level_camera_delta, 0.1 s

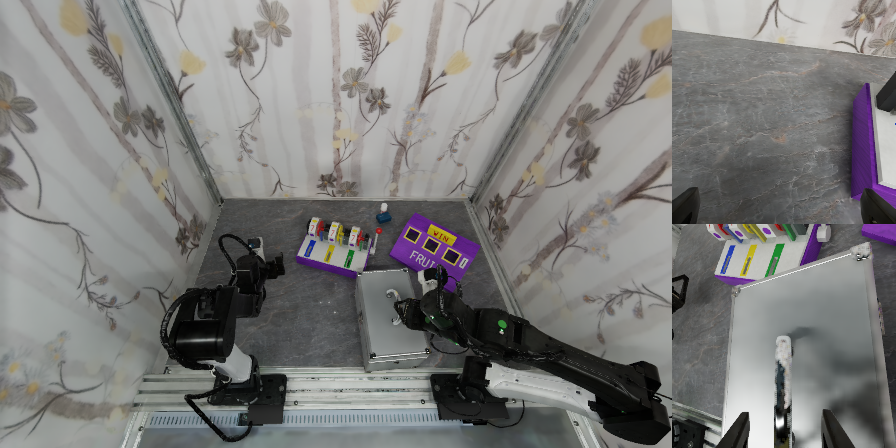R 186 694 287, -43 70 58, 88 48 7, 44. L -232 808 513, 5 41 91, 99 -11 0, 97. Camera 901, 1 77 63, 100 -1 0

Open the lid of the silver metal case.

R493505507502499501498 L500500500500500500501
